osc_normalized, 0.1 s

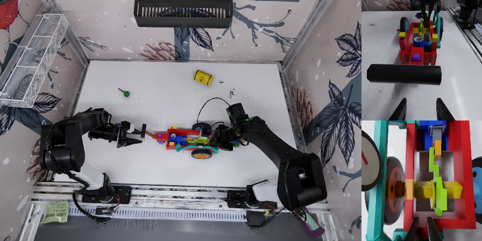R 218 -139 74, 1 55 -84, 100 -2 0, 12. L 229 178 88, 3 -93 -37, -100 -3 -1, 35. Camera -100 -22 908, 45 3 -89, 4 -100 -1

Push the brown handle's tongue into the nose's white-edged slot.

[-0.008, 0.005, 0.002, 0.002, 0.003, -0.069, 1.00, 0.000, 0.000, 0.000, 0.000, 0.000, 0.000, 0.23]
